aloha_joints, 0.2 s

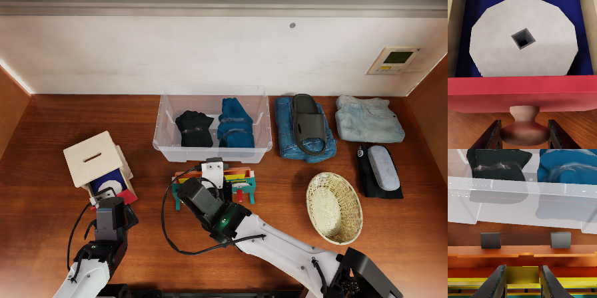R joints 53 92 57 -13 37 33, 326 14 157, 80 7 -59, 9 -100 0, 21. L joints 0 58 16 -6 -21 -23, 252 308 59, 60 35 -72, 51 -86 0, 32. Camera 60 -15 820, 47 -1 -88, 0 -100 1
[-0.005, 1.017, 0.271, -0.109, -0.362, -0.400, 0.33, 0.920, 1.601, 0.999, -0.221, 0.648, 0.571, 0.22]

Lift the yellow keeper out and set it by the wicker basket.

[-0.005, 1.017, 0.271, -0.109, -0.362, -0.400, 0.22, 0.922, 1.597, 1.011, -0.232, 0.657, 0.575, 0.10]
